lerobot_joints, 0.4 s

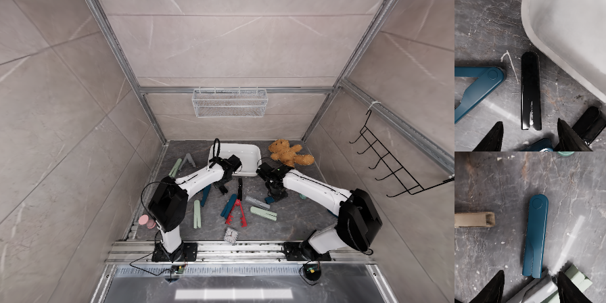R joints 35 92 64 -64 20 103, 250 -201 99, 15 -29 -94, -93 -37 -3, 55. L joints -40 107 81 -57 -20 -72, 325 105 104, 31 18 -93, 55 -84 2, 54. Camera -47 65 801, 64 0 -76, -1 -100 0
{"right_j1.pos": 35.4, "right_j2.pos": 92.3, "right_j3.pos": 63.7, "right_j4.pos": -63.8, "right_j5.pos": 19.8, "right_j6.pos": 103.4, "right_grip.pos": 61, "left_j1.pos": -39.8, "left_j2.pos": 107.0, "left_j3.pos": 81.5, "left_j4.pos": -57.0, "left_j5.pos": -20.2, "left_j6.pos": -72.0, "left_grip.pos": 59}

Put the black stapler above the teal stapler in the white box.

{"right_j1.pos": 35.7, "right_j2.pos": 93.3, "right_j3.pos": 65.1, "right_j4.pos": -67.5, "right_j5.pos": 19.6, "right_j6.pos": 105.7, "right_grip.pos": 60, "left_j1.pos": -40.6, "left_j2.pos": 108.8, "left_j3.pos": 84.3, "left_j4.pos": -60.7, "left_j5.pos": -19.3, "left_j6.pos": -73.5, "left_grip.pos": 59}
